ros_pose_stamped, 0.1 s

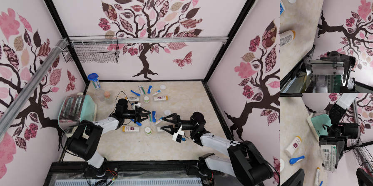R 204 -74 191, 10 99 -4, 31 0 95, 74. L 276 13 171, 4 -98 -18, 27 -16 95, 31. Camera -127 63 881, 64 0 -77, -1 -100 -1
right_pose: {position: {x: 0.2045, y: -0.0742, z: 0.1906}, orientation: {x: -0.147, y: -0.704, z: -0.691, w: 0.073}}
right_gripper: {position: 0.0737}
left_pose: {position: {x: 0.2762, y: 0.0128, z: 0.1706}, orientation: {x: 0.758, y: 0.120, z: -0.073, w: 0.636}}
left_gripper: {position: 0.0314}

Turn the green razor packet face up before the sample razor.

right_pose: {position: {x: 0.2065, y: -0.1230, z: 0.1650}, orientation: {x: -0.295, y: -0.724, z: -0.623, w: -0.013}}
right_gripper: {position: 0.0744}
left_pose: {position: {x: 0.3103, y: 0.0355, z: 0.1111}, orientation: {x: 0.859, y: 0.144, z: -0.055, w: 0.488}}
left_gripper: {position: 0.0171}
